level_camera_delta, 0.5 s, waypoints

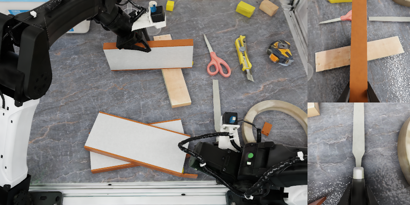R 193 713 267, 4 78 62, 100 0 -7, 20. L -10 612 544, 64 77 0, -2 1 -100, 22. Camera 727, 2 87 50, 100 -2 0

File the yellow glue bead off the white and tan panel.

R496422555508496500480 L491527493493498508478
